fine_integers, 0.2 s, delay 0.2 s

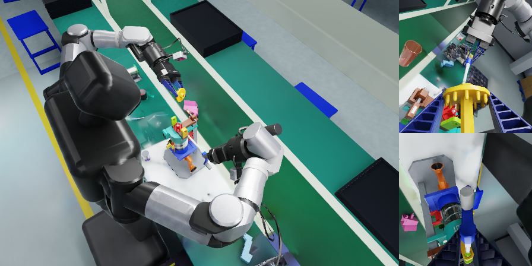R 299 -170 347, -34 48 -81, -93 -7 35, 19. L 337 70 441, 5 -97 -25, -70 -21 68, 56. Camera 26 -536 1228, 29 45 -84, 83 -55 0
29899,-16993,34730,-20173,20757,9344,1877,33708,6986,44141,17383,-6803,5901,5584

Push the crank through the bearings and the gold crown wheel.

29724,-15505,34784,-20234,20698,9404,324,30034,5147,44668,17227,-9741,6128,4096
